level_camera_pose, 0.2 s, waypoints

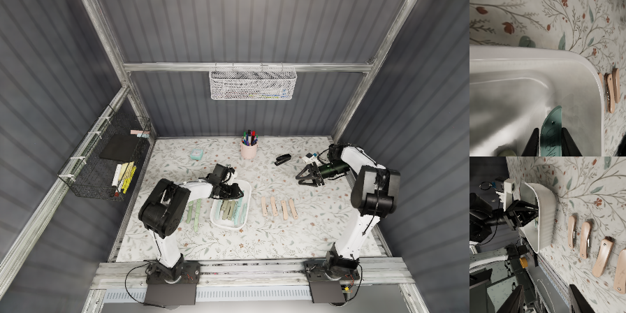R 286 716 460, -86 51 -6, 51 86 -3, 39. L 22 832 448, 65 74 18, 76 -62 -21, 18. Camera 880, 0 77 64, 100 0 0
R571679365414551494551586497039 L505708362565574518576438479018

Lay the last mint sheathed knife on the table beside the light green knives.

R571679365414551495551586497040 L507695362521596521597483480000
